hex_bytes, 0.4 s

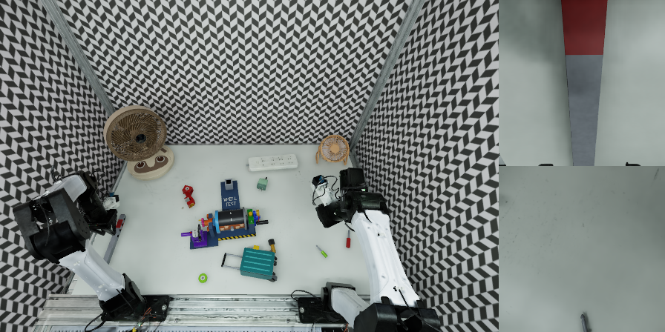R 233 686 361, -17 91 38, 91 0 42, 16. L -528 804 351, 0 97 -24, 100 0 0, 35. Camera 871, -1 77 64, 100 1 0

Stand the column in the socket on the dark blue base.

800800800800800800D3A7FF7FA81B8008008009F7
